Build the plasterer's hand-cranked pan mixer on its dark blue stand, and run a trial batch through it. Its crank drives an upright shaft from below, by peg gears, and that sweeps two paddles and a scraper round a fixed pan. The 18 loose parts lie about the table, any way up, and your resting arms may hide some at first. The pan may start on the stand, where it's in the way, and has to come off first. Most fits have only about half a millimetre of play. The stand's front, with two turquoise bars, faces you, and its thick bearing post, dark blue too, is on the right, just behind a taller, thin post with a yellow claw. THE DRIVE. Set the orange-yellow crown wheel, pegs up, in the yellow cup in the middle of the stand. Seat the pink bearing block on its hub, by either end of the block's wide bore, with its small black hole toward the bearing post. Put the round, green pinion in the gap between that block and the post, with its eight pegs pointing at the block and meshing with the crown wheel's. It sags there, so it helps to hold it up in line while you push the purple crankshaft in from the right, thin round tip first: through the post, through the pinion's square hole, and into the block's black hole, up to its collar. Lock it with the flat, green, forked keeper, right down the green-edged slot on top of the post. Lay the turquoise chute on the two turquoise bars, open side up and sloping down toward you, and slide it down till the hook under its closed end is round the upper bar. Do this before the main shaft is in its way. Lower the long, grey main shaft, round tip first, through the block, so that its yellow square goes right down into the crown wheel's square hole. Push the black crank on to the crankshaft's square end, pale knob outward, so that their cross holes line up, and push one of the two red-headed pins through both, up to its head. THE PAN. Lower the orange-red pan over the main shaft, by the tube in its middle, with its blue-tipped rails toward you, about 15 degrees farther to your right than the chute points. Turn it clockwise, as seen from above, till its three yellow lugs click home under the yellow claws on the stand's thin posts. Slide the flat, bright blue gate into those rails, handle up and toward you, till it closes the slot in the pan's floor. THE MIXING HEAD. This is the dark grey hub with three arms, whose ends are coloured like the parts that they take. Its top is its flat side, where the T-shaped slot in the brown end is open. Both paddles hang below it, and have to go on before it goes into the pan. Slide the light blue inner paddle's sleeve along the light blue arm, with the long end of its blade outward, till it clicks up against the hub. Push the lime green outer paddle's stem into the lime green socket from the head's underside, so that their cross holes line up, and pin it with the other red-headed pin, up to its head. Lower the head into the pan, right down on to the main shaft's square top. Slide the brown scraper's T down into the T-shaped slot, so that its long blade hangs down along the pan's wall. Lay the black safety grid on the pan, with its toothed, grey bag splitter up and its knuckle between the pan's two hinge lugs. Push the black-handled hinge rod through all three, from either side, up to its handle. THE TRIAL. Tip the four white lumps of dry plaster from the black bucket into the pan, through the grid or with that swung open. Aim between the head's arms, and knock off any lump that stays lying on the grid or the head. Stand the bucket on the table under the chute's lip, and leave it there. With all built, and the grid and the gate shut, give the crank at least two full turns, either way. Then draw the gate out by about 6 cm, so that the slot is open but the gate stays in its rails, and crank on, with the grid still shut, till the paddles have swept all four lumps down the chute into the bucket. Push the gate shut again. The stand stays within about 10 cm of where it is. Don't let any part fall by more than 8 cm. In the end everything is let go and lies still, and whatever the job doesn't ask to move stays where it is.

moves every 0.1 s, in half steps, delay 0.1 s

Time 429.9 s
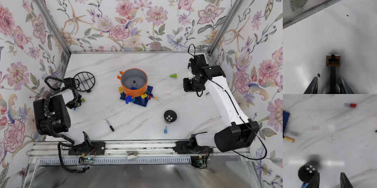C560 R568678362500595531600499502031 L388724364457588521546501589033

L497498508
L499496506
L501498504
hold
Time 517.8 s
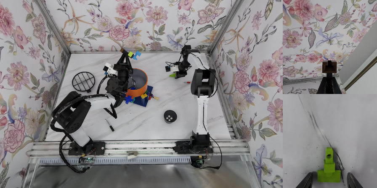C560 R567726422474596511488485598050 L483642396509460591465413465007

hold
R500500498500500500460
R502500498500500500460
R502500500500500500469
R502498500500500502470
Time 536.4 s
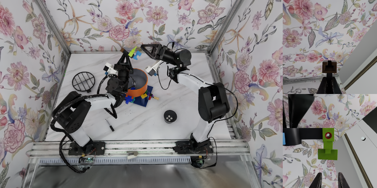C560 R505623392407466516516426435024 L483642396509460591465413465007

R553578658426528477500
R558612662420528476500
R568632646418528477500
R576634629420526478500
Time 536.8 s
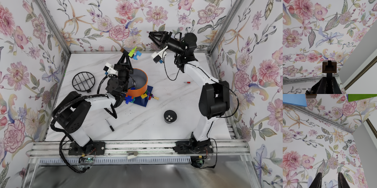C560 R516627414410482539500409458024 L483642396509460591465413465007

R585638606423526482500
R591640591423524484500
R596646572422522486500
R599648560422520488500
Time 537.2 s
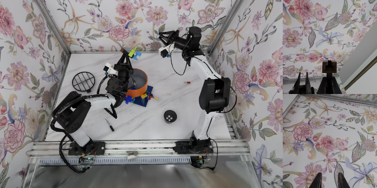C560 R532644431418506557488401494024 L483642396509460591465413465007

R602652537422520490500
R604652521421518494500
R603654499419518497500
R603650486419516501500
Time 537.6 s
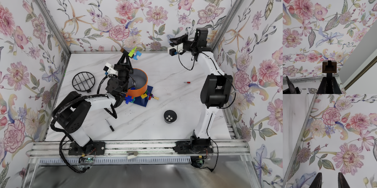C560 R551663439429532563486406532024 L483642396509460591465413465007

R600648467418516505500
R599646453416516507500
R594642433415516511500
R590636419413516515500
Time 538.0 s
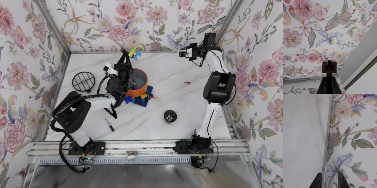C560 R571682436438555556493425566024 L483642396509460591465413465007

R584630402412516520500
R576624391410516524500
R561616381413514528500
R548608377415514531500
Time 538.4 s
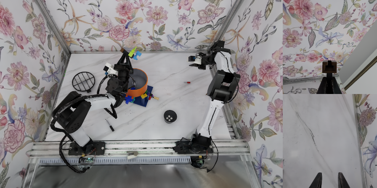C560 R589700424442571540507455589024 L483642396509460591465413465007

R527594387428510532500
R511582402439506530500
R493564428457502526500
R481556444467500523500
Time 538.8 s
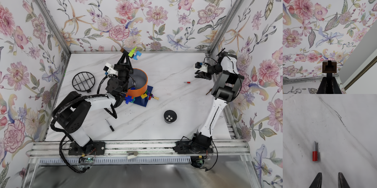C560 R599713410439576523518485597024 L483642396509460591465413465007

R472542459475498522500
R474532469480498519500
R475524475484498518500
R475520475484498518500
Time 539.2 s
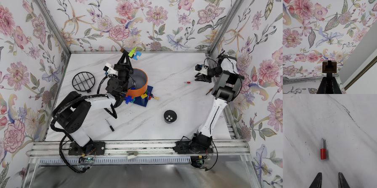C560 R599716407438577519518491598024 L483642396509460591465413465007

R475520475484498518500
R475518477486498518500
R477516479488498518500
R480506486492500515500
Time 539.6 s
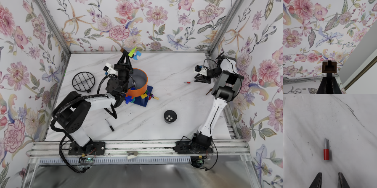C560 R598718405437576515518495598024 L483642396509460591465413465007

R485498492495500511500
R492494497499500506500
R496494501
hold
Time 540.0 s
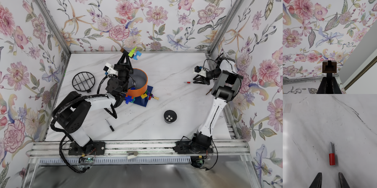C560 R596719404433573513518499598024 L483642396509460591465413465007

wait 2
R503500504
R503500504
R503500504
R503500504
R503498504
hold
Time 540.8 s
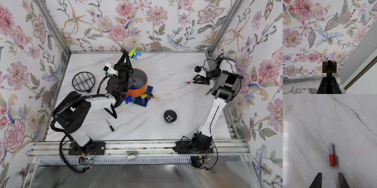C560 R596719404432572513518499598024 L483642396509460591465413465007

hold
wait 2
R502498498496498488500
R503496496491496479500
R497496494486492455500
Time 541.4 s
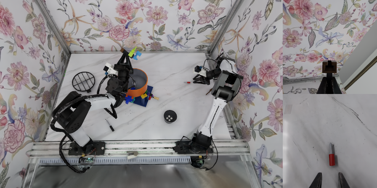C560 R596719404432573513518499598024 L483642396509460591465413465007

R487494494479488436500
R481488496482488422500
R489470506490492411500
R508458513501498413500
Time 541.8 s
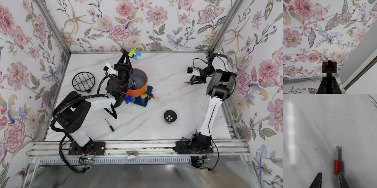C560 R592722403449586500510506599024 L483642396509460591465413465007

R522460515506504421500
R528476512508508436500
R529488508507510449500
R529488506507510465500
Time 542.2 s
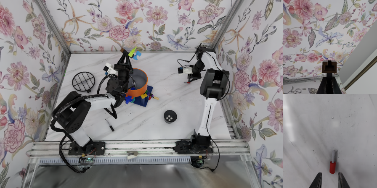C560 R589718405485599497505504600024 L483642396509460591465413465007

R525480509511508476500
R521472509512506484500
R515472506511504489500
R511470507511504489500
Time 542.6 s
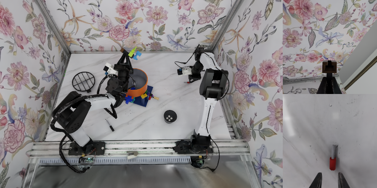C560 R591720405494600497509504600024 L483642396509460591465413465007

R511472505509502491500
R507474505509502493500
R503484506505500495500
hold
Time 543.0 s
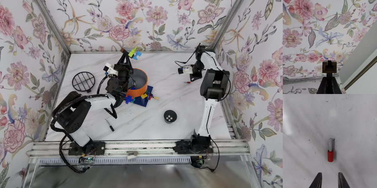C560 R593716406497600501510499600024 L483642396509460591465413465007

R498506500
R498506500
R500506500
R500506498
R500506500
R500506498
R500506500
R500506500
R500506498
R500506498
R500506500
R500506500
R500506500
R500506500
R500504498
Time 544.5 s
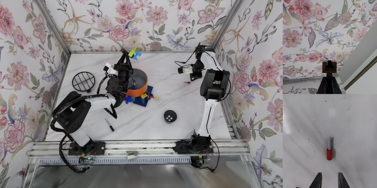C560 R593716406498600502510499600024 L483642396509460591465413465007

hold
hold
hold
R492512501499500494512
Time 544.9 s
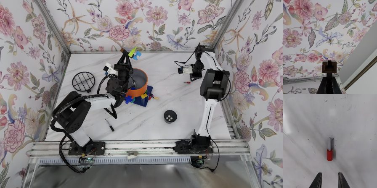C560 R593716406498600501510499600024 L483642396509460591465413465007

R484524500498500488512
R486540500498498488506
R492550501499500492500
R504550503501502494500
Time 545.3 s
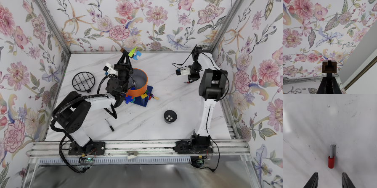C560 R590720405501600500508500600035 L483642396509460591465413465007

R509546507503502496500
R507528507503502496500
R507512509
R507504507
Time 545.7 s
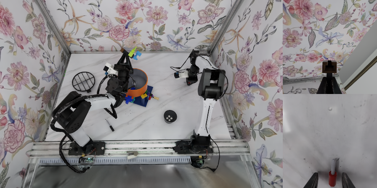C560 R590726405502600500508500600035 L483642396509460591465413465007

R506502503
R506502501
R506502501
R506502499
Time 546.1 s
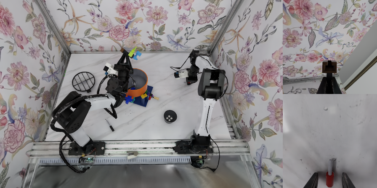C560 R590726406502600501508499600035 L483642396509460591465413465007

hold
hold
hold
R500500498500500500464
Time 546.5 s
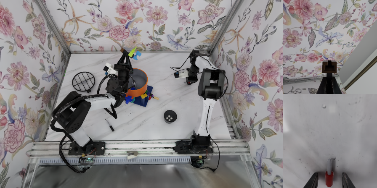C560 R590726406503600501508499600035 L483642396509460591465413465007

R500500500500500500464
R500500500500500500486
R500498500500500500491
R500498500500500500491
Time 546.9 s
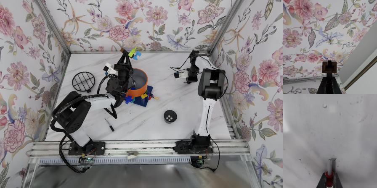C560 R590726406503600501508499600010 L483642396509460591465413465007

R500498500500500500491
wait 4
R500480500 L504490501505500507494
R500462500 L511478505510500513494
R494438503 L515468506516502518494
R489418508 L521458507521504521494
R482392516510502497491 L525450509523504521494
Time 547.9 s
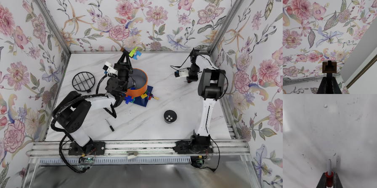C560 R590722407503600501509499600010 L483641396511458590470412463007

R476376519513504494491 L527446507523504523494
R459354524523508493491 L529446504525506523494
R445334525531510492491 L529448504525506523494
R436324519539512493491 L527454507523504523494
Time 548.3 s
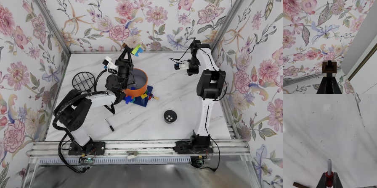C560 R587707412506599508511491599010 L486635398517451586479413455007

R435312515545516492491 L527458505521504521494
R434308505550518497491 L520466501516504516494
R432310503554520499491 L516476500511504509494
R428318491555522505491 L512482500509502505494
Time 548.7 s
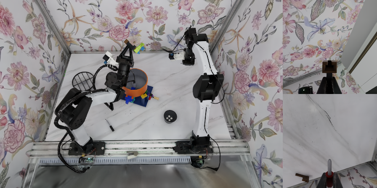C560 R575684416510596527515471595010 L488631398523447582485415449007

R425318486558522509491 L508484501506502503494
R420322476559522516491 L508484501506502501494
R417322469561522522491 L506482499506502501494
R412326459560522530491 L504486501
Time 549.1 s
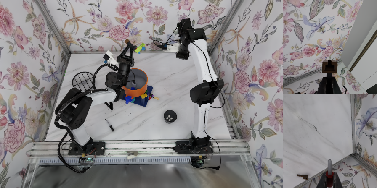C560 R562663413511588547522452585010 L489630398524446581486416448007

R405328456561522536491 L502494500
R398342449558522545491
R394352443555520551491
R390370432550518558491
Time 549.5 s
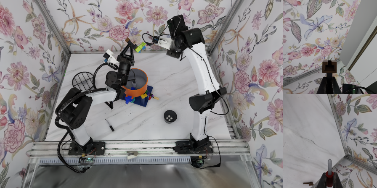C560 R544644404503577564535439571010 L490629398525445580486417446007

R389382424547516564491
R389408420539514567491
R389422420536514574491
R397456425529506567491 L503504504
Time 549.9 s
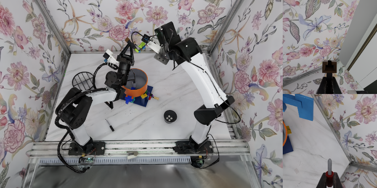C560 R528635390492565576554439558010 L489628398524443578485418445007

R396488427520496558491 L505512509493498505494
R406510442513486541491 L510520515489498508494
R430506473513492535491 L508516511493498505494
R460464505517502534491 L503506504
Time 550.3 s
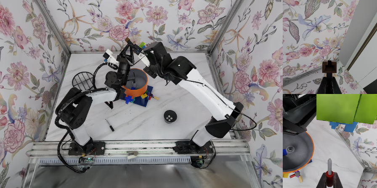C560 R514642377481561577562447558010 L490629398525444579486417446007

R468426514521504534491
R476414513522504531491 L498496498
R479422511520502526491 L496496499
R483440508517502520491 L496496499
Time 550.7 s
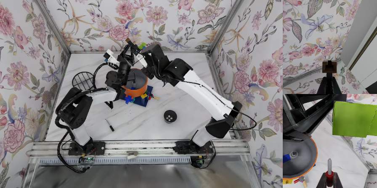C560 R512641378478559578566450556010 L490630399525445580487416447007

R485446508515502518491 L496496499
R487448508515502518491 L498496498
R487448508515502518491 L498496498
R489452508514500516491 L498496498
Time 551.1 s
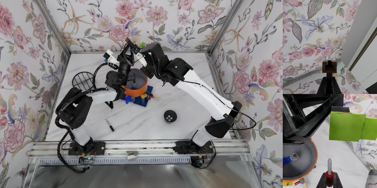C560 R511640378478558578567450556010 L490629399524445580487416447007

R493462507512500513491 L498498498
R497474504509500509491 L499498496
R500482500505500505491 L499498496
R502488498
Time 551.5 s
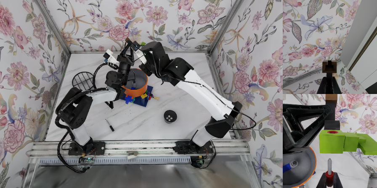C560 R509636380475552581570452553010 L490629399524445580487417446007

R503492496
R503494496
R503496496
R503496496
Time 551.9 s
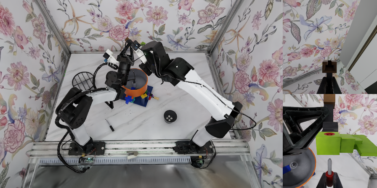C560 R509635380474551582570452552010 L489629399524444579487417446007

hold
hold
R500504500
R500504500
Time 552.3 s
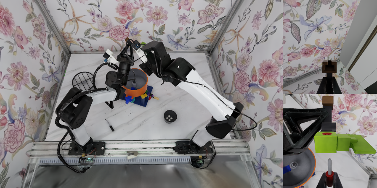C560 R509634379474551582571452552010 L489629399524444579487417446007

R500506500
R500504500
R500504500
R500504500
R500504500
R500504500
R496500497496500497491
R489496493491500495491
R487498494491502495491
R488516498489502493491
R492532501487504490491
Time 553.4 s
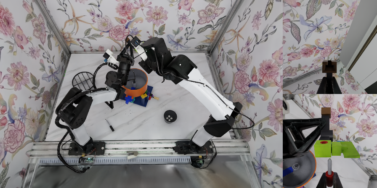C560 R508629378472550582571454553010 L489629399524444579487417446007

R494530503489504489491
R494524503491502491491
R498522502495502493491
R499522504495502495491
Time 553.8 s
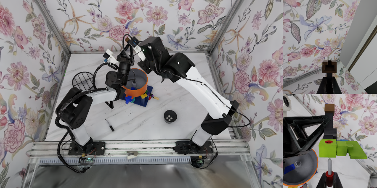C560 R508630378474554580570454554010 L489629399524444579487417446007

R497522504495502495491
R497522504495502495491
R497520504497502494491
R497516504
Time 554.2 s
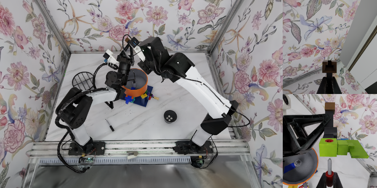C560 R508631378475555580570454554010 L489629399524444580487417446007

R498510502
R500508502
R498508502
R498506502
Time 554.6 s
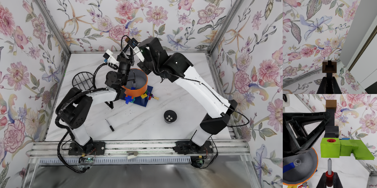C560 R508632378476556580570453554010 L489629399524444580487417446007

hold
hold
hold
hold
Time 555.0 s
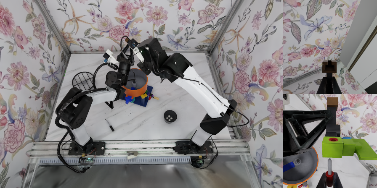C560 R508633378476556579570453554010 L489629399524444580487417446007

hold
R501496504
R503494506
R503492508
R501490508
R497488504
R494482501
R496478499
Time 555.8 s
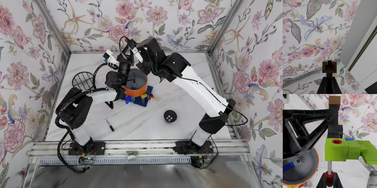C560 R507634379477557579569453554010 L489629399524444580487417446007

R500478500
R502480500
R502484500
R502482500
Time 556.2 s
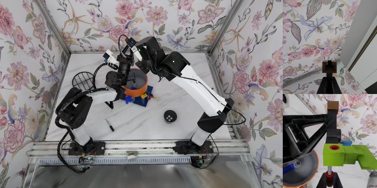C560 R506633379477556579570453554010 L489629399524444580487417446007

R500482500
R500482500
R502482500
R502480498
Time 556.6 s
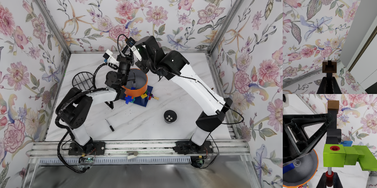C560 R506633380477557579569452554010 L489629399523444580487417446007

R502480498
R502480498
R502482498
R500484500
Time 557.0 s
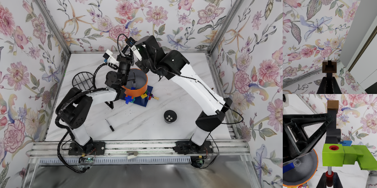C560 R506632379477557579569452554010 L489629399523444580486417446007

R498486500
R498488500
R498494500
hold
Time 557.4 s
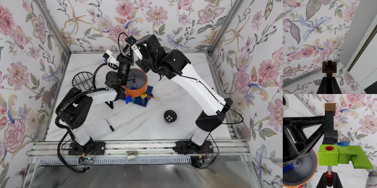C560 R506631379477556579570453554010 L489629398523444579486417446007

L502502502
hold
hold
hold
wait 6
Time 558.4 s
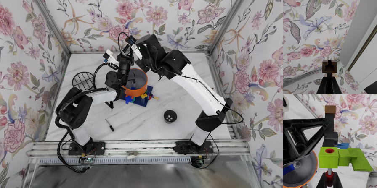C560 R506630380476556580570453554010 L489629398524444579486417446007

hold
R504502497
R504502497
R504502497
R500500500
R498498502
R496496503
R494494503
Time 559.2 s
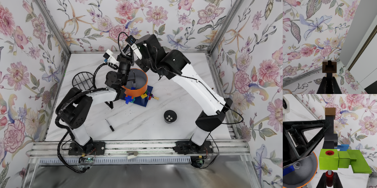C560 R506630380476555580570453554010 L490629398524444579486417446007

R493492505
R491492505
R491492505
R492492503
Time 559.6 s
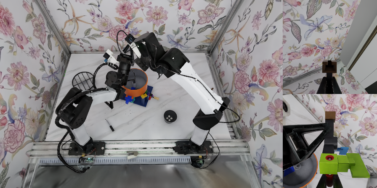C560 R505629381476556580570453554010 L490629399524445580487417446007

R490490503
R488488504
R487486506
R487486506
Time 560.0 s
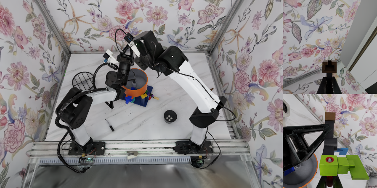C560 R504629381476557579569453555010 L489629399524445580487417446007

R490490503
R494492503
R494494503
R494494503
